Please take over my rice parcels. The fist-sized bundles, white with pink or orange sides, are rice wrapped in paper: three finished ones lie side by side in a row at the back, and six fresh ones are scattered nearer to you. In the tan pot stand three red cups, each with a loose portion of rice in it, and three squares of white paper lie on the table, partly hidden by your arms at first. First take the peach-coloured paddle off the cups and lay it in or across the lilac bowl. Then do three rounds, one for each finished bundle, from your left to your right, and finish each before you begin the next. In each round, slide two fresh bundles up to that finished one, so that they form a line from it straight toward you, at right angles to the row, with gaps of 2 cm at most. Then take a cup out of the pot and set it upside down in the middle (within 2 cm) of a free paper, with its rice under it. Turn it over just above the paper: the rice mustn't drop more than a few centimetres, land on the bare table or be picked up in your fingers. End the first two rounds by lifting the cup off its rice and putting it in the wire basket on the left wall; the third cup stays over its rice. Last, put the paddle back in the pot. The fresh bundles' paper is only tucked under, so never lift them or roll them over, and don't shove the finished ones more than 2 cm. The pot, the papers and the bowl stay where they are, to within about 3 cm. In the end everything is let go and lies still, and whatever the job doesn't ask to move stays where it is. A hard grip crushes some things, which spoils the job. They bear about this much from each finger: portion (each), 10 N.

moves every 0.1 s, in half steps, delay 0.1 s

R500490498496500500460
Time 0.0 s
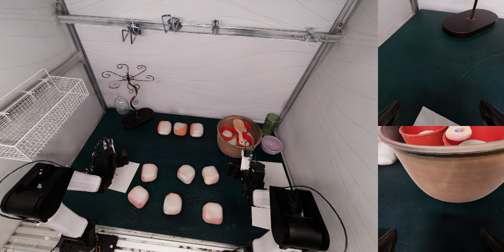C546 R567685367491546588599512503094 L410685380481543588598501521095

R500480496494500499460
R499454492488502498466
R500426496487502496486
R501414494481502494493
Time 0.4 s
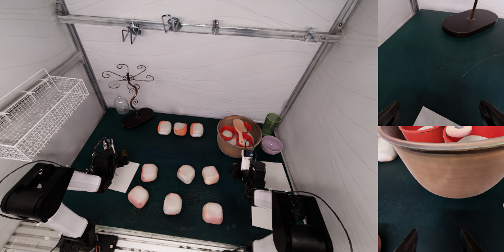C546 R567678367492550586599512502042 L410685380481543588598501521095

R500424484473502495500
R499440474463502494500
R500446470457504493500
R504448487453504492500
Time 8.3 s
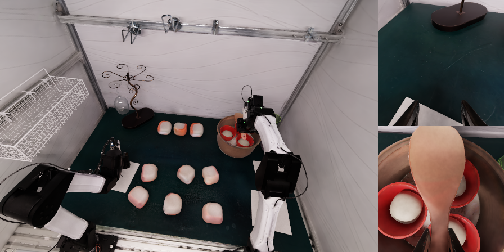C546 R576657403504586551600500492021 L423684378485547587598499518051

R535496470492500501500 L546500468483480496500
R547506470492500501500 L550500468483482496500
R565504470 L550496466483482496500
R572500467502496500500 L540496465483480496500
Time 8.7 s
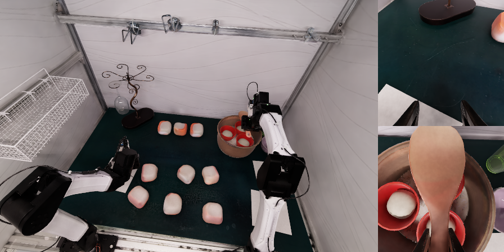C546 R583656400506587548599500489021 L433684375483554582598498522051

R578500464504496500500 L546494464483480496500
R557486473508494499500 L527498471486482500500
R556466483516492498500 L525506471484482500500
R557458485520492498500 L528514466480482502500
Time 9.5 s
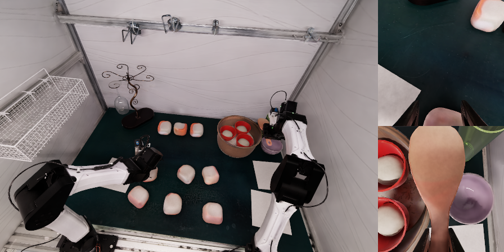C546 R607660391508587548599500485021 L452681368481565573595493531051

R568476480516490498500 L556502461480484502500
R550476484514492498500 L532506466484486504500
R539488489514492496500 L528508462483486506500
R522502495512490499500 L531510460481484506500
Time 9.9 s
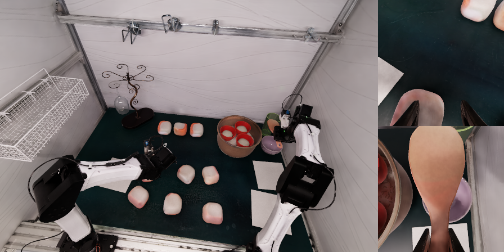C546 R618660388509586551599500484021 L462680365481571568593492535051

R520514498512490499500 L555504459478486503500
R512502502512490499500 L540506463480490504500
R515514504514494496500 L531508460478488505500
R507530509512494497500 L535510455477488507500
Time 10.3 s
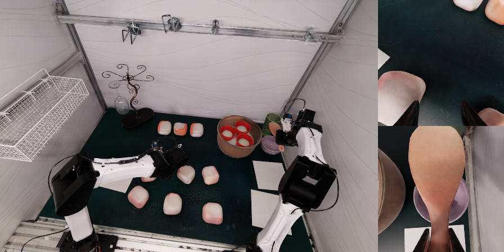C546 R621665387507585552599500486021 L473679361481575563591491539051

R499550510510494499500 L555508453474488505500
R499528512512494499500 L539510457478490505500
R502524518514494496500 L531512456477490507500
R502530520512494497500 L531510454475488509500
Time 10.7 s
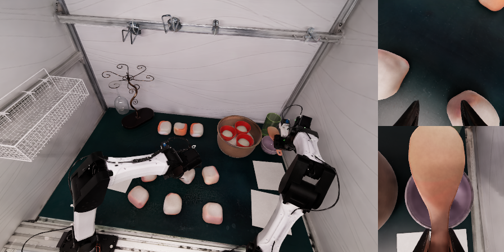C546 R621673388507585552599500486021 L485678358482581556590490543051

R500544516510494499500 L551506453475488507500
R498546514508494499500 L558508448473490507500
R498548512506494501500 L546510446473490507500
R496542513504494501500 L532512450475490511500
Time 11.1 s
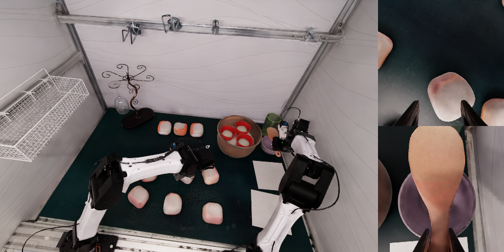C546 R621679389508584554599499486021 L500677354485586549587489547051

R495526511504494501500 L516512454475490513500
R493516509504494501500 L509512459480492515500
R493512505504494501500 L500512464482494514500
R492512503504494501500 L494512467484494516500
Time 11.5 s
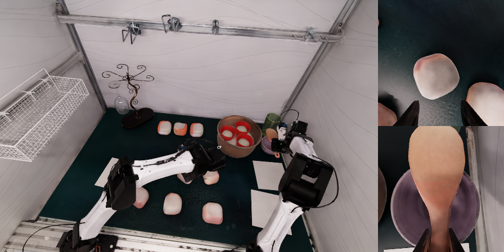C546 R622680390509584554599499486021 L507677350485589543586490551051

R490512501502494502500 L492512471484496516500
R490512501502494502500 L489514473486496516500
R492508501 L485516474488498516500
R494504503 L485514474488498516500
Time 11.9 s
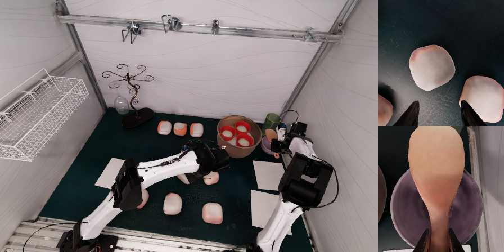C546 R621682390507583555599500487021 L510677349485591539584491553051

L491512475488498516500
L493512477490498515500
L485516478490500517500
L475518477490500517500
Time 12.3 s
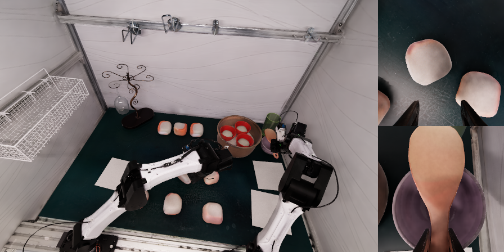C546 R621682390507583556599500488021 L513676348486591538584491553051

R502500498498500500521 L473514481492500517500
R502500498498500500521 L476514483492500515500
R500500498498500500513 L476514485492500515500
L476514485494500515500
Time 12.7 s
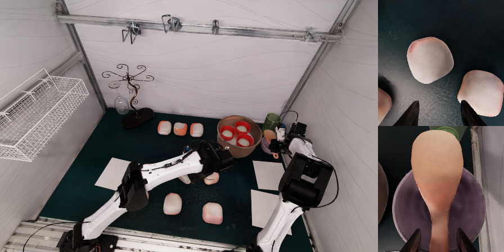C546 R621682390507583556599500489041 L512676347484592537584493553051

L478512487494500515500
L485510490495500511500
L489508493497500508500
L496500499
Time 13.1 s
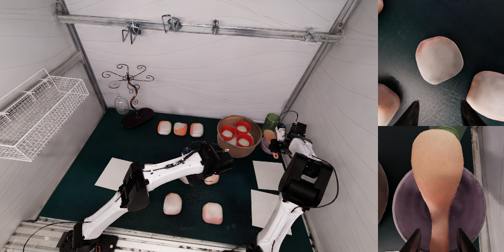C546 R621682390507583555599500489041 L509679345479592534584500554051

L500496500
L502496502
R502498502
hold
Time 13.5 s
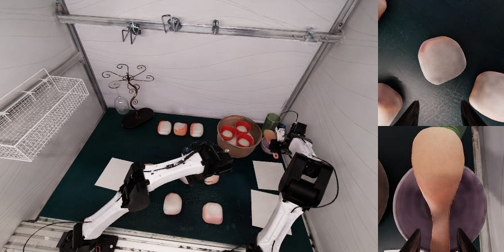C546 R621682390506583555599500489041 L509678345478592534584500554051

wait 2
R502488500 L502512502
R502476500 L500526502
R500448500 L502552504
R498426498 L505566507
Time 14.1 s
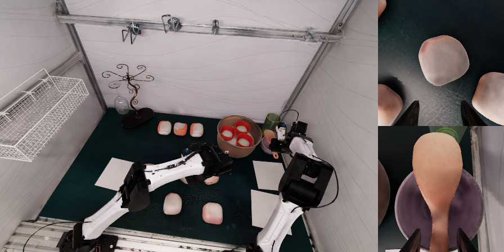C546 R621679390507583555599500489041 L508683345475591532584504554051

R497430494 L511550511505500489500
R488426498500506502500 L514536516506500487500
R475424497499508504500 L513522525508502485500
R477430497499510504500 L513504525508502485500
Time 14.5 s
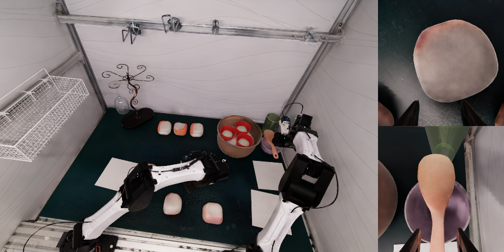C546 R621669392507583556599500488041 L507695344473591532584506554051

R460438515502520504500 L499492540506504487500
R445456525503530508500 L489474558508504487500
R454472518501528508500 L487468554507504489500
R453472528505534507500 L476464567509506489500
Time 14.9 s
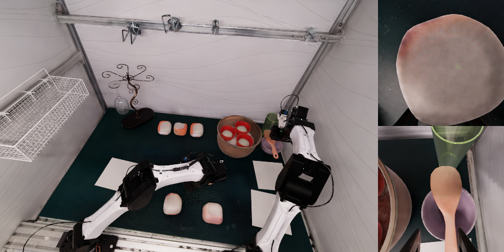C546 R613663396509583556598502482041 L505698348475591532585505553051

R456480534507540507500 L467466575509508491500
R464488533507542505500 L465468573509508493500
R459496539507544507494 L460466584509510495500
R454502548507546507494 L459466590511512495500
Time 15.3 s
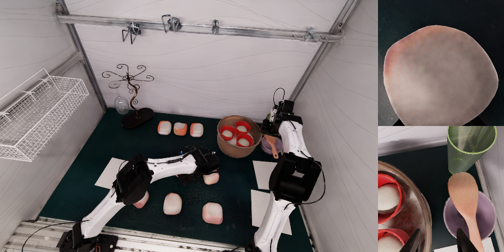C546 R604660402514582556595506468039 L500698356477592532586504551051

R461504545505544507488 L460466586511512495500
R466504538505544507488 L459464590513512494500
R471504530503542508492 L457462594513514494500
R478504521503538506500 L460462588514514496500
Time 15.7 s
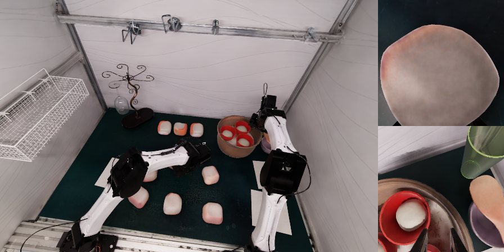C546 R594660411519581556588510455024 L493698367478592533588504547051

R488504514502532504500 L457464590514512496500
R497506504500528502500 L455464594516514496500
R500506502500522500500 L458464586516512496500
R506504501500518500500 L455464590516512496500
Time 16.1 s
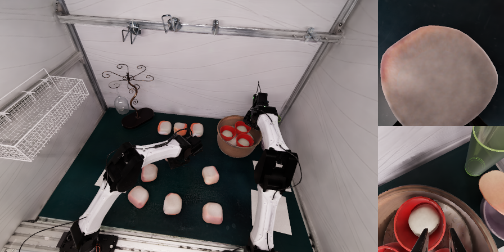C546 R591661413524580555583513445024 L486699377480591535590504543051

R510504497500514498500 L453462594516512496500
R508502497500510498500 L458462588514512496500
R506502497500508498500 L458462588514512496500
R506502497500506498500 L466464583514512496500
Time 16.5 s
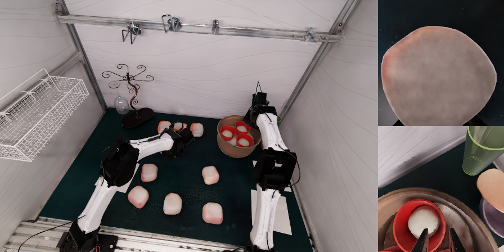C546 R592661413525581554581513443024 L478698388480591536592505540051

R506502497500506498500 L471466578513512494500
R506502499 L482468567513510494500
R504502500 L487474560513508494500
L490478554513506494500
